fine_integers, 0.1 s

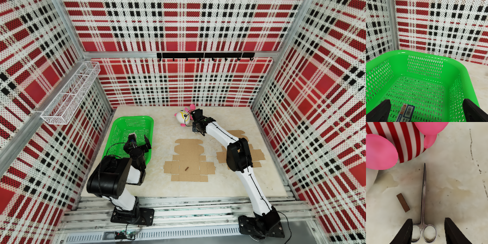R 553 -13 40, 59 -1 -81, 3 -100 4, 37. L 359 358 132, 93 35 -8, 36 -93 9, 87. Camera -119 70 855, 66 3 -75, 7 -100 2
55269,-1305,3968,29605,701,9675,3665,35857,35780,13170,-21259,-4879,-19935,8700

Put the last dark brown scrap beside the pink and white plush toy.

50777,-32,6983,29117,6003,7930,3738,35863,35782,13196,-21250,-4882,-19945,8700
